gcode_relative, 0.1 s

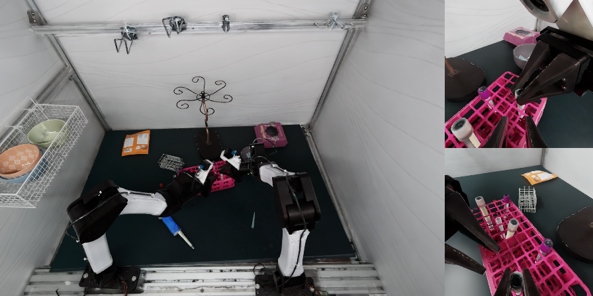R 407 -71 107, 17 90 -40, 98 -20 -4, 15. L 373 -34 109, 74 -59 -33, -63 -78 0, 23. Camera -112 -110 876, 64 5 -77, 6 -100 -1

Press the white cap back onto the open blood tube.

T1 G91 G1 X0.7 Y0.6 Z2.6 A0.5 B-0.6 C0.2 S0.0
T2 G91 G1 X0.0 Y0.0 Z0.0 A0.0 B0.0 C0.0 S22.9
